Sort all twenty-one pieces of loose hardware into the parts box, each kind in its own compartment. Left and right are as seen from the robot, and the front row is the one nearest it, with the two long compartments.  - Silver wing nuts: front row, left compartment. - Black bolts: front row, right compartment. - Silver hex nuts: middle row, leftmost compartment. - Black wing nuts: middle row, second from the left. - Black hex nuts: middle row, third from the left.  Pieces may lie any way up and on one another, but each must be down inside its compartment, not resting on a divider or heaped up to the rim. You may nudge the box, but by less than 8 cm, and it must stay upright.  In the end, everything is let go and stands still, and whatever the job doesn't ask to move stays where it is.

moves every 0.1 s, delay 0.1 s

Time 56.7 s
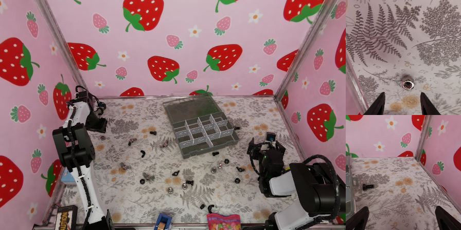C551 R600698375528522593596488474096 L401713397498599515598505481051

L504503489494502496500
L503503491495501496500
L503503492496501497500
L503505492496500497500
L503505493496500497500
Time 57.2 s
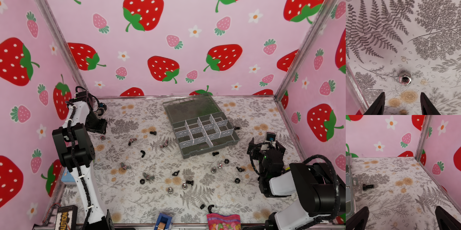C551 R600698375528522593596488474096 L401712396499599513598503479051

L502505494497500498500
L502503497
hold
hold
hold
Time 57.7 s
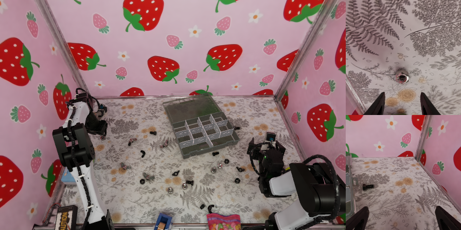C551 R600698375528522593596488474096 L402714394502600509598501479051

L499504501
L499510502
L499523504
L499536505
L499535503
L499527503
L499513505
L498505506
